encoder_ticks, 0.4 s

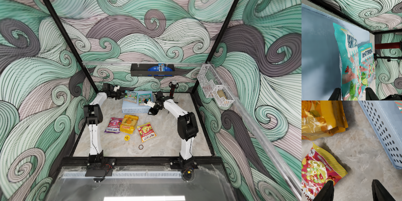R joints 23 111 91 -49 -29 -33, 378 -56 140, 11 56 -82, 90 -41 -17, 48. L joints 3 141 122 -35 57 -28, 580 200 141, 37 -82 -44, -4 -49 87, 29. Camera -118 -49 894, 64 -1 -77, -1 -100 1
2306,3316,3086,1495,1720,1668,48,2084,3647,3437,1649,2696,1734,29

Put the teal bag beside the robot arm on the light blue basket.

2402,3222,2963,1500,1823,1490,52,2111,3701,3469,1556,2723,1794,37
